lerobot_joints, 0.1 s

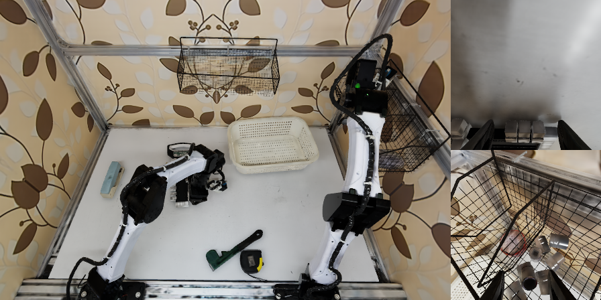R joints -11 114 141 -66 28 31, 468 -475 386, 58 -58 -57, -77 -63 -14, 45. L joints -38 139 115 -80 -12 41, 351 80 17, -4 30 -95, -98 -17 -1, 65. Camera -116 -59 889, 63 1 -78, 1 -100 -1
{"right_j1.pos": -11.2, "right_j2.pos": 113.7, "right_j3.pos": 140.6, "right_j4.pos": -65.8, "right_j5.pos": 27.8, "right_j6.pos": 31.0, "right_grip.pos": 49, "left_j1.pos": -37.5, "left_j2.pos": 138.9, "left_j3.pos": 114.5, "left_j4.pos": -79.6, "left_j5.pos": -12.5, "left_j6.pos": 41.4, "left_grip.pos": 70}

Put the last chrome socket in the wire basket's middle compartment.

{"right_j1.pos": -8.1, "right_j2.pos": 103.4, "right_j3.pos": 132.4, "right_j4.pos": -64.4, "right_j5.pos": 25.3, "right_j6.pos": 30.1, "right_grip.pos": 49, "left_j1.pos": -37.6, "left_j2.pos": 138.7, "left_j3.pos": 115.3, "left_j4.pos": -80.1, "left_j5.pos": -12.1, "left_j6.pos": 41.6, "left_grip.pos": 71}
